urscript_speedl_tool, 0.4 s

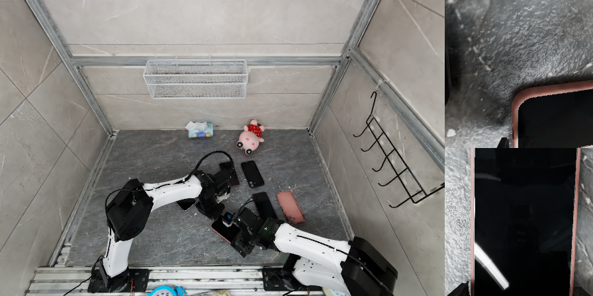R 75 862 254, -29 93 21, 61 1 80, 72. L -32 859 336, 17 97 -16, 78 -23 -59, 12. Camera 888, 0 77 64, 100 0 0

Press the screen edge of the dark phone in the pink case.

speedl(in_tool([0.021, 0.000, -0.007, 0.00, 0.07, 0.00]), a=5) # right
rq_move(57) # right
speedl(in_tool([0.000, 0.000, 0.000, 0.00, 0.00, 0.00]), a=5) # left
rq_move(224) # left
